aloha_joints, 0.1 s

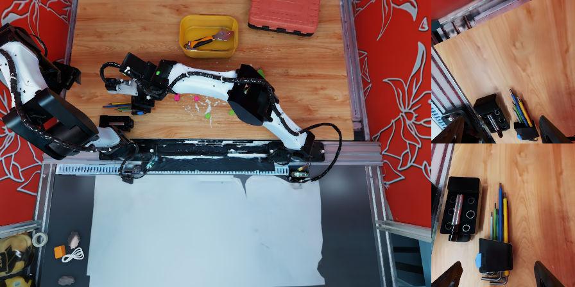R joints 69 135 113 -31 -13 -19, 174 266 83, -1 62 -78, 100 4 2, 77. L joints 39 79 65 -75 -5 -29, 171 454 141, -3 7 -100, 93 -38 -5, 78. Camera -131 -15 843, 19 0 -98, 1 -100 0
[0.688, 1.384, 1.139, -1.302, -0.085, -0.508, 0.82, 1.212, 2.351, 1.972, -0.535, -0.229, -0.329, 0.82]

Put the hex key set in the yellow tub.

[0.688, 1.384, 1.139, -1.302, -0.085, -0.508, 0.83, 1.223, 2.477, 1.989, -0.441, -0.229, -0.317, 0.83]
